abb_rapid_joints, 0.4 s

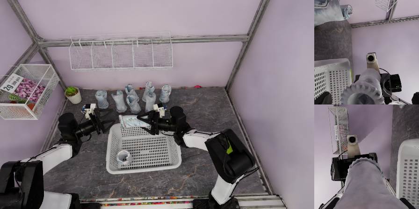R joints 29 99 48 44 -48 85, 335 19 211, 23 97 -9, -2 -9 -100, 61. L joints -1 81 34 41 57 -77, 353 155 232, 52 -85 -6, -7 -11 99, 88. Camera -116 -50 876, 64 -1 -77, -3 -100 -1
T_ROB_R: MoveAbsJ [28.8,99.3,48.2,44.2,-48.1,84.8], vmax, fine, tool0;
T_ROB_R: g_MoveTo 61.2;
T_ROB_L: MoveAbsJ [-1.1,81.3,33.9,41.0,56.8,-77.5], vmax, fine, tool0;
T_ROB_L: g_MoveTo 88.4;

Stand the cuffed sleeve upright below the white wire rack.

T_ROB_R: MoveAbsJ [21.2,90.8,56.1,11.6,-43.3,62.5], vmax, fine, tool0;
T_ROB_R: g_MoveTo 20.3;
T_ROB_L: MoveAbsJ [1.6,85.1,38.7,29.5,46.9,-56.5], vmax, fine, tool0;
T_ROB_L: g_MoveTo 88.7;
